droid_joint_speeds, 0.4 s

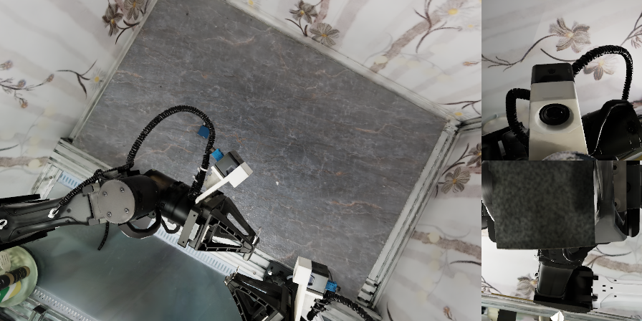R joints 62 48 80 -34 -15 73, 82 -52 490, 21 98 -5, 25 -11 -96, 15. L joints -48 67 75 7 38 -84, 151 -31 509, 4 -98 18, -30 16 94, 31. Camera 234 31 920, 5 2 -100, 48 -87 1

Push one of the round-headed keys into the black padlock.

[0.00, -0.01, -0.01, 0.00, 0.00, 0.00, 1.00, -0.01, -0.02, -0.01, -0.03, -0.03, 0.00, 0.80]
